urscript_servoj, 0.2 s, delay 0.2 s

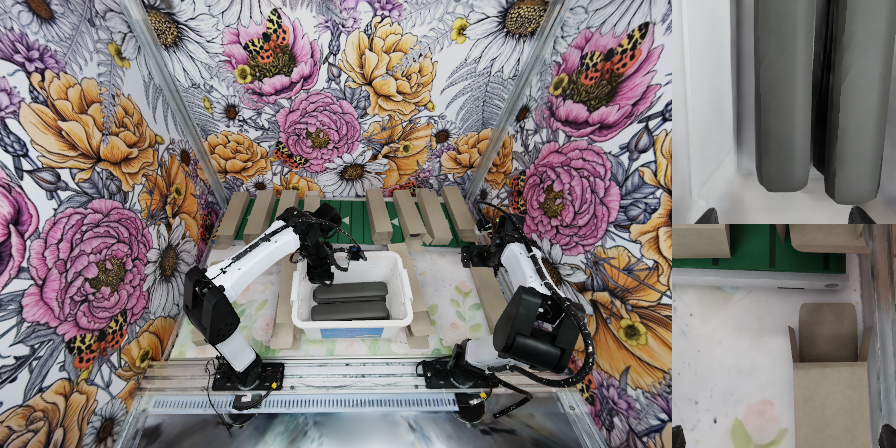R joints -24 80 58 -41 -5 -20, 311 -424 129, 47 -11 -88, -6 -99 9, 94. L joints -40 94 91 -77 11 46, 227 70 187, 0 -24 -97, -100 -5 1, 66. Camera -176 30 853, 67 2 -74, 0 -100 -3
servoj([-0.4192, 1.3884, 1.0142, -0.7165, -0.0852, -0.3545]) # right
rq_move(3) # right
servoj([-0.6970, 1.6362, 1.5812, -1.3469, 0.1884, 0.7964]) # left
rq_move(79) # left

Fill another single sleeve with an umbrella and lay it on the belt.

servoj([-0.6939, 1.2183, 0.8625, -0.8063, -0.1345, -0.6452]) # right
rq_move(0) # right
rq_move(78) # left
